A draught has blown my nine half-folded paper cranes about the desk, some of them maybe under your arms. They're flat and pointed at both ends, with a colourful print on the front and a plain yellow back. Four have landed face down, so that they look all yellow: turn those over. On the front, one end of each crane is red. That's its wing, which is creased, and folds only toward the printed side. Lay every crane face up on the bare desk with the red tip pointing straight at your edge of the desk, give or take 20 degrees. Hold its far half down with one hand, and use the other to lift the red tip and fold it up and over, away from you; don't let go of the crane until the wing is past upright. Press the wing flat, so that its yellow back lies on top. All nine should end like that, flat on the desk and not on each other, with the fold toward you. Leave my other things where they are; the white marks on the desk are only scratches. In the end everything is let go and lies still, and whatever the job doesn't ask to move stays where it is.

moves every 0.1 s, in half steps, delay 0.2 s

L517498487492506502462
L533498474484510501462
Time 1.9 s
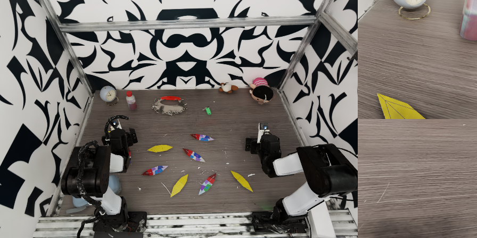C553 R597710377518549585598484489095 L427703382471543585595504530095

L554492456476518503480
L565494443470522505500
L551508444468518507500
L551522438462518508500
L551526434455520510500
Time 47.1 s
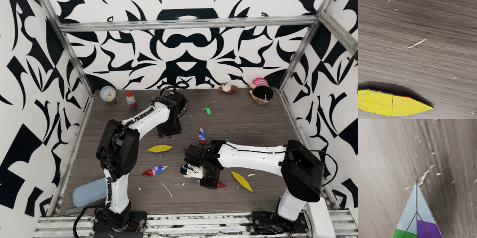C553 R531709321504600499532499595032 L487700376495598518597500525048

R495468556506576508500
R502468582506556508500
R506474596508548508500
R506480586506538506500
R508482584506534504500
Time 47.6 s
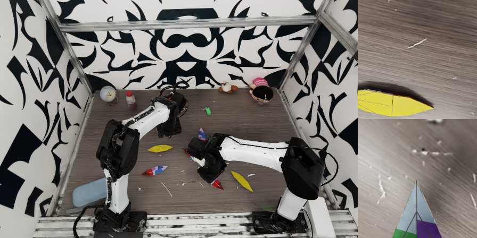C553 R533708328504600499578498563032 L487700376495598518597500525048

R508480590506534504500
R508478588506532504500
R512480591506532504500
R512480591506532504500
R512480587506530504500
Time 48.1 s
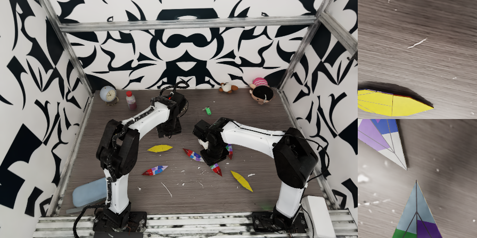C553 R538708346503600498591498541032 L487700376495598518597500525048

R512480589506532504500
R514478591506534502500
R512478587506532502500
R514494585506532502500
R518512579504530502500
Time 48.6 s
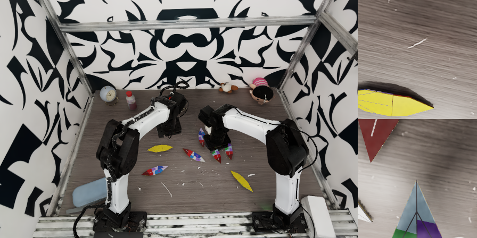C553 R542708362503600498598498522032 L487700376495598518597500525048

R515516569504526502500
R511524565506524502500
R503524560508520502500
R494510552512514505500
R490498542512510505500
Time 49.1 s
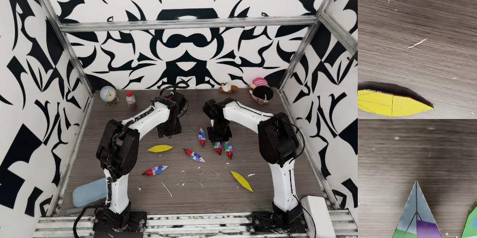C553 R546715371504600495600496508032 L487700376495598518597500525048

R490484534512506505500
R491480532512504505500
R491480530512504505500
R491482530512504505500
R493490526510504504500
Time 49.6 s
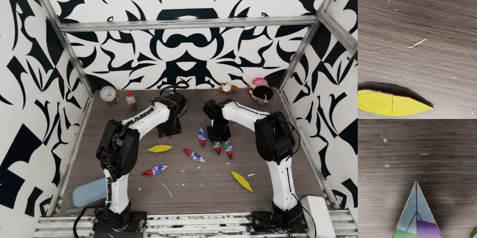C553 R546717374504600495600496504032 L487700376495598518597500525048

R495502518508502504500
R500514508
R500522502
R502526496 L500500500498528508510
R504528494 L500500500497558514510
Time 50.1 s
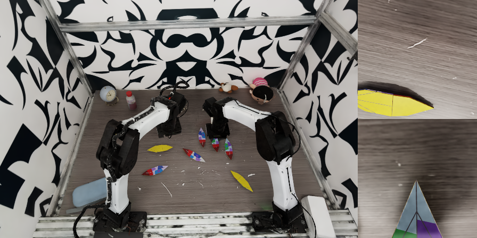C553 R545717377501600500600499502032 L487700376495598518597500525048

R504524494 L500500500495596522505
R504522494 L500500500493624526500
R504518492496500498516 L500500500493642530500
R504516492496500498516 L500500500491650532500
R504490490496500498511 L500500500490654534500
